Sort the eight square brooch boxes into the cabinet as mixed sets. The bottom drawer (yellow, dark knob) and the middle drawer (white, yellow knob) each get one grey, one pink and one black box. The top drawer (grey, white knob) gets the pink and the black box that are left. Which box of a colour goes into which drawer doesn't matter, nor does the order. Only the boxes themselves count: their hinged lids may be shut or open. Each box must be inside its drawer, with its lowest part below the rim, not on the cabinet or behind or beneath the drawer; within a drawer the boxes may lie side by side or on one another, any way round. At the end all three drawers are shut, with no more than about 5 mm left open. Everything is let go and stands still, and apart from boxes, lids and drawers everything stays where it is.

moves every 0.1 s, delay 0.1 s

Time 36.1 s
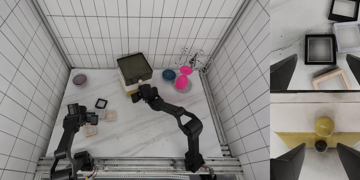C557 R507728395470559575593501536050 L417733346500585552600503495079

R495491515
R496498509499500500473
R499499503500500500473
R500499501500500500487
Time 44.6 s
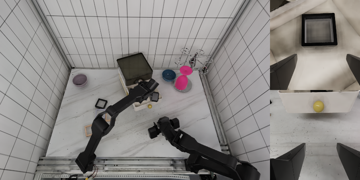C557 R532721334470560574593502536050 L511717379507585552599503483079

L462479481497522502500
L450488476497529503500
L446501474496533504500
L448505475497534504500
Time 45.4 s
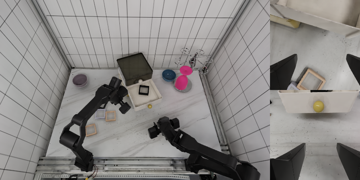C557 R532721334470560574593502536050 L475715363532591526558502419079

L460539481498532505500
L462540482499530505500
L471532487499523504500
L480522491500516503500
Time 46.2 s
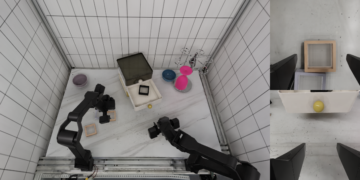C557 R532721334470560574593502536050 L456733353534594504508501400079

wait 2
L500508501
L500516501
L500523501
L500526501
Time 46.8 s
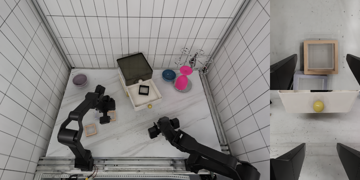C557 R532721334470560574593502536050 L456737354534594504509502400079

L500523500
L500518500
L500510500500500500483
L500504500500500500483
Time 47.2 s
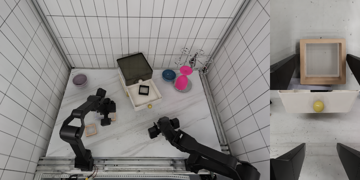C557 R532721334470560574593502536050 L455745354534594504509502400074

L500501499500500500492
L500501499500500500495
L500501499499500500495
L500501499499500500495
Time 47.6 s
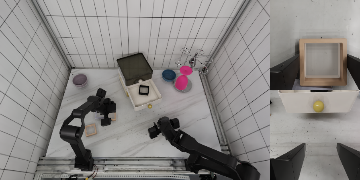C557 R532721334470560574593502536050 L456746354534594505509502400067

L500500500500500500505
hold
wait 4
L500488499
L500476499
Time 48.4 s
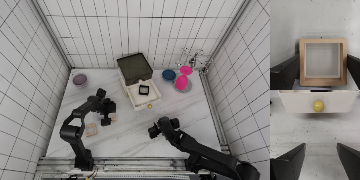C557 R532721334470560574593502536050 L455745354534594505509502400067

L506461502500495499500
L511454505501491498500
L524449510501481497500
L533447514501472496500
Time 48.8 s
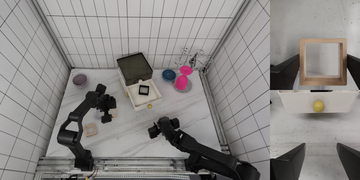C557 R532721334470560574593502536050 L458731355534594507518501402067

L541450517502467495500
L542454518502466495500
L545463519502466495500
L547469521503466495500
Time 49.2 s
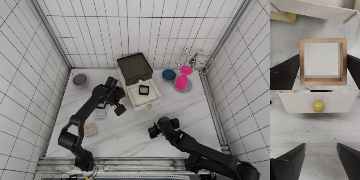C557 R532721334470560574593502536050 L474712362531592525559502419067

L550479522503466496500
L553486524503466496500
L554495524503467496500
L554500524503468497500
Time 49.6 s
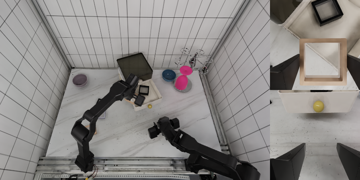C557 R532721334470560574593502536050 L495706370518590541589502455067

L541501518503476498500
L529500513502483498500
L513499507501493499500
L505499502
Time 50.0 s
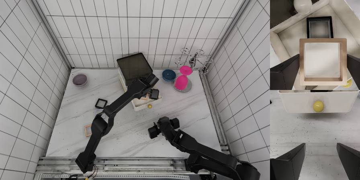C557 R532721334470560574593502536050 L510707376506588547599502484067

hold
hold
L500497501
L500497501
hold
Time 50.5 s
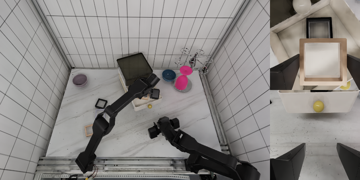C557 R532721334470560574593502536050 L510707377505588548599502484067

hold
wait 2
L501512500497500501500
L502523500493500501500
L501535500490500501500
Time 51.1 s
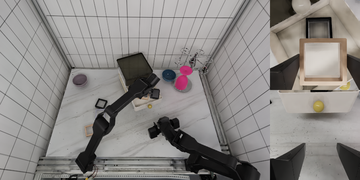C557 R532721334470560574593502536050 L510709377505589546599503484067

L500539500489500501500
L500534500493500501500
L500526501
L501513500500500501514
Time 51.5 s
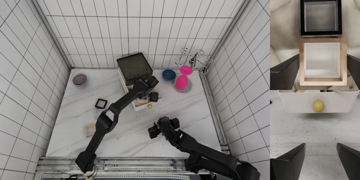C557 R532721334470560574593502536050 L510723377504593535599502484067

L501504500500500500513
L500500501500500500509
hold
hold
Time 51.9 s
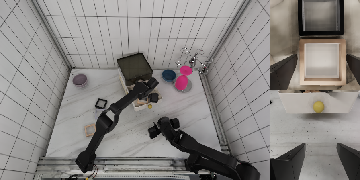C557 R532721334470560574593502536050 L511725377504593535599502484078

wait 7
L499487500502500500500
L500475500505500499500
L491461498507499499500
L482455494507498499500
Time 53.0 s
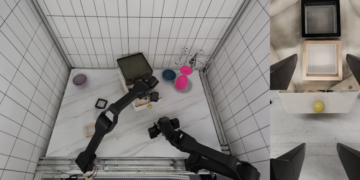C557 R532721334470560574593502536050 L510718377504592539599502484078

L466463490505497500500
L455476488502497500500
L446498486501497500500
L442511486501496500500
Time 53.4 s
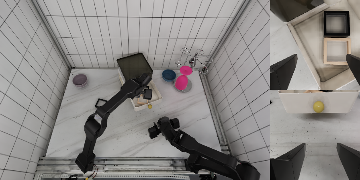C557 R532721334470560574593502536050 L496706373503589545599502488078

L442524486501496500500
L443527486501496500500
L443530486501496500500
L445529486501496500500
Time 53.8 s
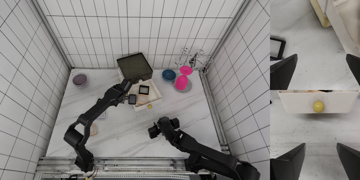C557 R532721334470560574593502536050 L472714367501589546600502494078

L444529486501496501500
L444531486501496501500
L446529486501496501500
L448528486501497500500
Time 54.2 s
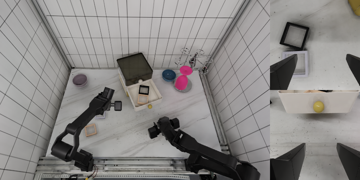C557 R532721334470560574593502536050 L450725362497588547600503500078

L460521490501498500500
L473515493
L488507497
L495502498
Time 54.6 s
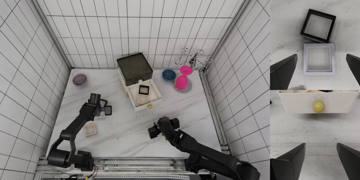C557 R532721334470560574593502536050 L436733358496588548600502503078

L500500500
hold
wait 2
L502509500500499500500
L503518500
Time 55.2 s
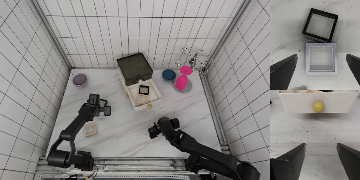C557 R532721334470560574593502536050 L435733358497588548600502503078

L502524500
L501525500
L501522501
L500518501
